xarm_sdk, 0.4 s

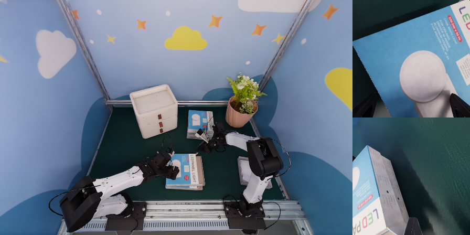R 316 -87 70, -1 78 -62, 77 -39 -50, 0. L 194 79 74, 38 -45 -81, -45 -85 27, 92. Camera -127 59 897, 65 -1 -76, 0 -100 1
right.set_servo_cartesian([316.1, -87.5, 70.4, -141.1, -36.6, 37.3])
right.set_gripper_position(0)
left.set_servo_cartesian([194.1, 78.9, 74.2, 161.7, -31.7, -18.1])
left.set_gripper_position(843)

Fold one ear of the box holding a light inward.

right.set_servo_cartesian([313.4, -83.3, 66.7, -140.8, -35.7, 37.2])
left.set_servo_cartesian([181.8, 97.2, 54.0, 165.7, -27.7, -20.1])
left.set_gripper_position(850)
